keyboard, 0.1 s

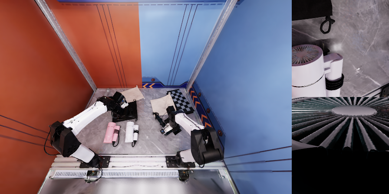R 220 761 290, 12 99 3, -51 3 86, 93. L -141 637 331, 49 87 -1, 87 -49 2, 84. Camera 793, 0 76 65, 100 1 0

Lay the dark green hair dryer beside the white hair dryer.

-
